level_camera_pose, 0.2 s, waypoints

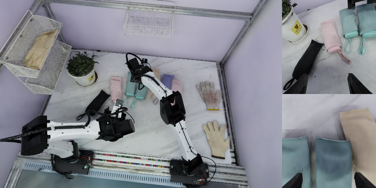R 32 917 619, 12 85 50, 97 -1 -23, 75. L -119 840 365, -9 52 85, 94 32 -10, 61. Camera 991, 2 87 49, 100 -3 0
R508729405512585550597499477075 L470710341491552585594532490061

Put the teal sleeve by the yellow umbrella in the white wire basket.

R510737408513587548597499474072 L470710341491552585594532490060
